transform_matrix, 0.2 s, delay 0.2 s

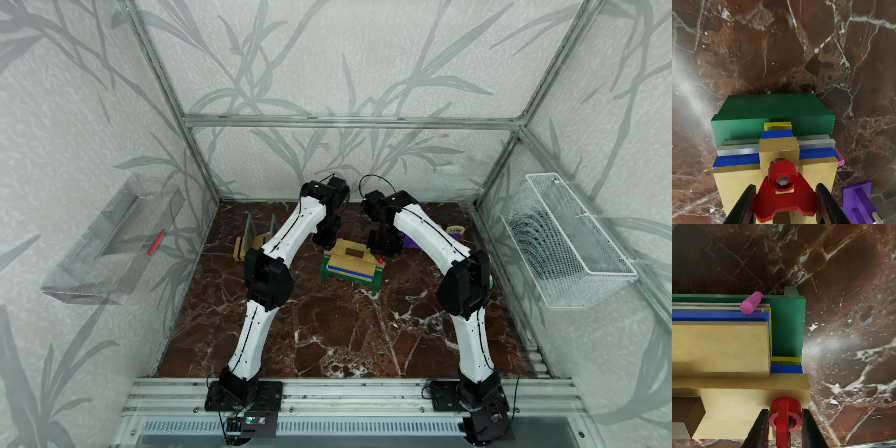R 360 -87 148, 0 0 -100, -27 -96 0, 21. L 408 79 163, 11 -7 -99, 96 -26 12, 38. Camera -115 62 886, 64 -1 -77, 0 -100 1
right matrix: 0.964 -0.267 0.003 0.360 -0.267 -0.964 0.001 -0.087 0.003 -0.001 -1.000 0.148; gripper: 0.021
left matrix: 0.268 0.957 0.108 0.408 0.963 -0.262 -0.065 0.079 -0.034 0.122 -0.992 0.163; gripper: 0.038

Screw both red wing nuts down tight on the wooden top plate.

right matrix: 0.964 -0.267 0.003 0.360 -0.267 -0.964 0.000 -0.087 0.002 -0.001 -1.000 0.149; gripper: 0.000
left matrix: 0.877 0.470 0.100 0.407 0.477 -0.877 -0.060 0.079 0.059 0.101 -0.993 0.158; gripper: 0.034
